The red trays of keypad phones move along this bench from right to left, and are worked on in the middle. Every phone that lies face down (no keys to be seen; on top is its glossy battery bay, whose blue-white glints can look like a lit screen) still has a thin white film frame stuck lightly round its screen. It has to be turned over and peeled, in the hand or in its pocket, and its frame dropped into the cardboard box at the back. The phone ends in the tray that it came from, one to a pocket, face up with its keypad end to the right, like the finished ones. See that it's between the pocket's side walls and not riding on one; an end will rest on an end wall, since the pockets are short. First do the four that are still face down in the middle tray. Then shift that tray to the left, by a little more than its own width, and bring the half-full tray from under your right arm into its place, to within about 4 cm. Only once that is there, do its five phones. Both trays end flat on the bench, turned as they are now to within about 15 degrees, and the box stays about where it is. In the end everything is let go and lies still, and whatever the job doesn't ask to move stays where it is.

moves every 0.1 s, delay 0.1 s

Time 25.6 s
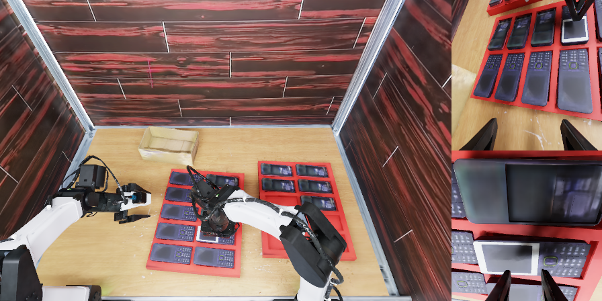C551 R489708328485599504599515493031 L436691346571565527506533406065

R503501500
hold
hold
hold
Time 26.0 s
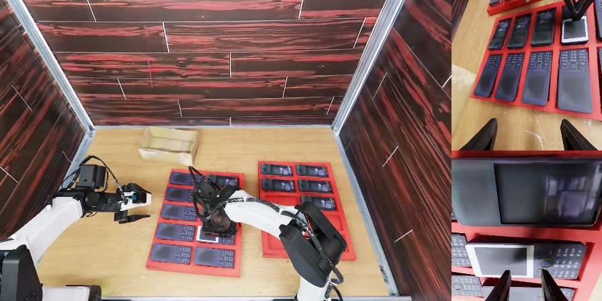C551 R490709328486599503599514492031 L436691346571565527506533406065

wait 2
R501499500
R501502500500500499500
R501504500499500499500
R501508500498500498500
R501513500497500497500
R501515500497499496500
R500513500497499496500
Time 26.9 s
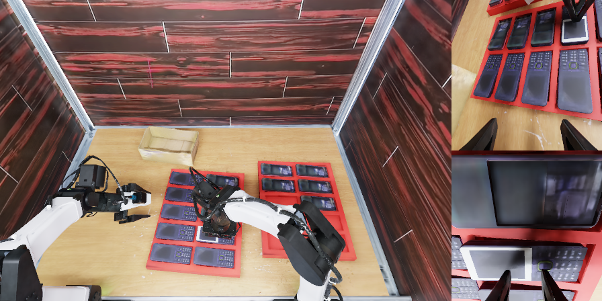C551 R490711328488599502599513491031 L436691346571565527506533406065

R499507501
R499503501
R499503501
R498503501
R498503501
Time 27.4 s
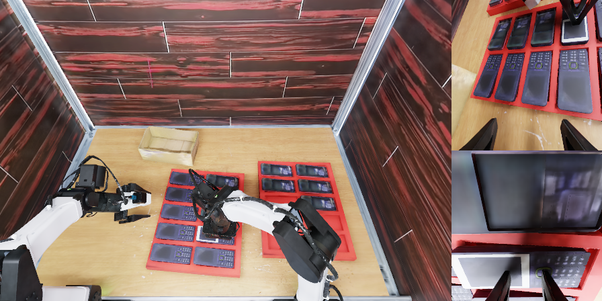C551 R491713327489599500599511491031 L436691346571565527506533406065

R499503501
R499503501500500500469
R499503501500500500469
R501504501501500499489
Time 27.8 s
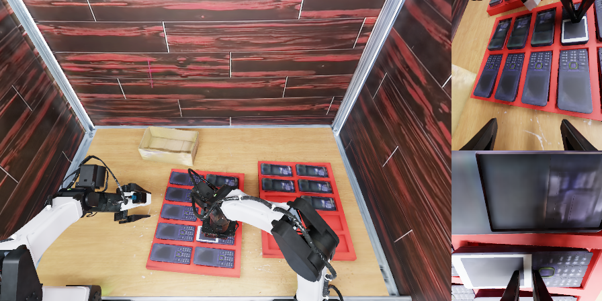C551 R490713328489599499599510491009 L436691346571565527506533406065

R500503501501500500495
R500503501500500500495
R500503501500500500495
R500503501
R500503501
R499499500501499501495
R498495500502499502495
R497486499504499504495
R495478498506498506495
R495471498508498508495
R494466498509498509495
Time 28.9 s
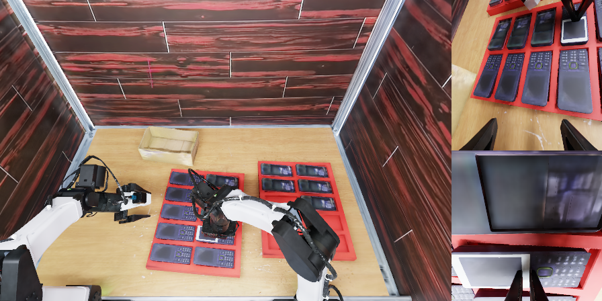C551 R490712328489599500599511491006 L436691346571565527506533406065

R495465498508498509495
R497469498507498508495
R500466498508499509495
R500459498509499510495
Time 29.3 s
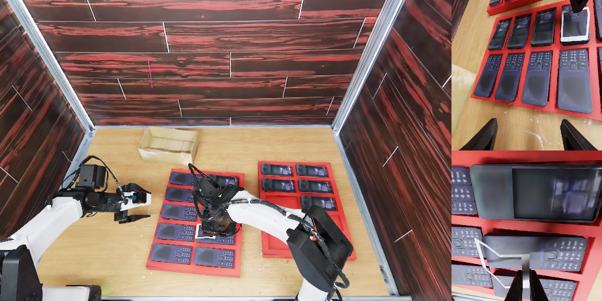C551 R488704328481598507598519493006 L436691346571565527506533406065

R498452502513497513495
R496450507516496515495
R490459527521493514495
R484469546524491513495
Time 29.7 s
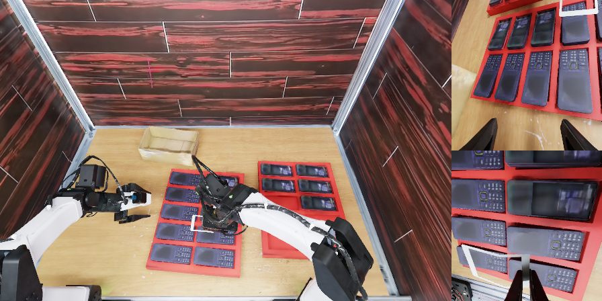C551 R487693329470594517595531498006 L436691346571565527506533406065

R476480569527490510495
R471485585530490508495
R464484594533488507495
R461479596536487507495
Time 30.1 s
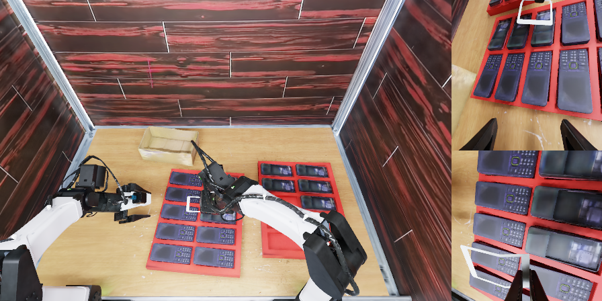C551 R482693348462587532592536512006 L436691346571565527506533406065

R460472598539487507495
R460469598540487506495
R462468599542488504495
R463467598543489503495
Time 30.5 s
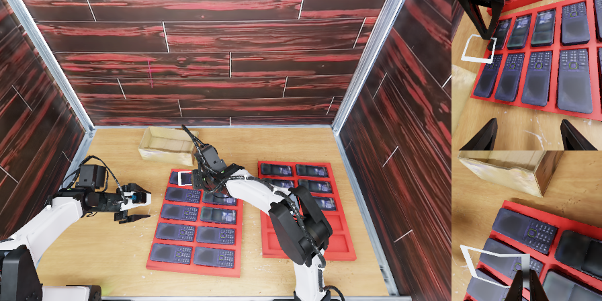C551 R471695376455574550589533532006 L436691346571565527506533406065

R464466597545490502495
R465464596547491502495
R467463591546494503495
R470461586545496504495
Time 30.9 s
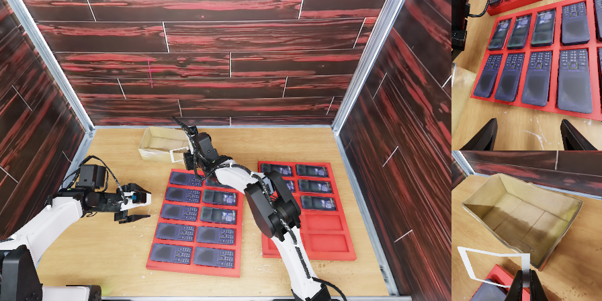C551 R460696406449552568585518550006 L436691346571565527506533406065

R478462565536498505494
R485464546528499505494
R493464524519500504494
R496461512515500504494
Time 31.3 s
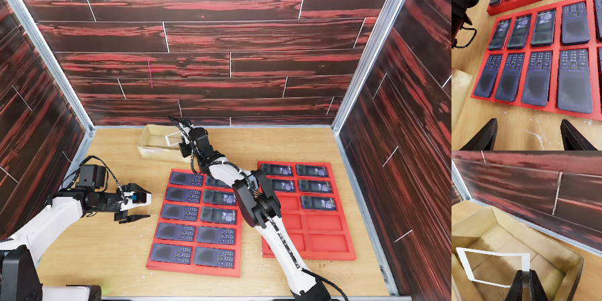C551 R453697426446531578583504555006 L436691346571565527506533406065

R498464506511500504494
R499469504509500504494
R499471503508500504494
R499472503507500504494
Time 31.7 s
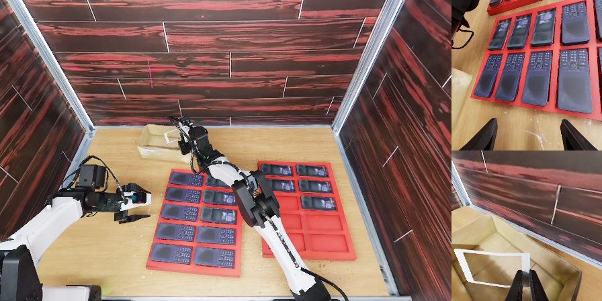C551 R453694427446526580583501556006 L436691346571565527506533406065

R499475503506500503494
R500478502504500502494
R500483501503500502494
R501489500
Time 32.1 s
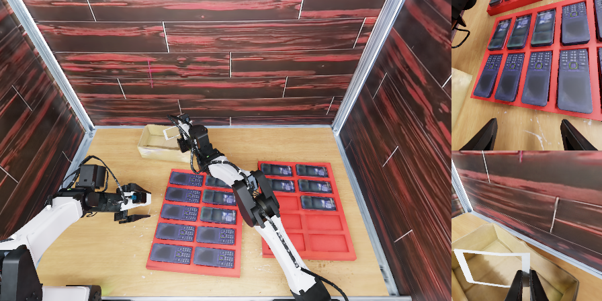C551 R452690428445521581583501556006 L436691346571565527506533406065

R501491500
R501492500
R501493500
R501493500
R501493500
R500493499
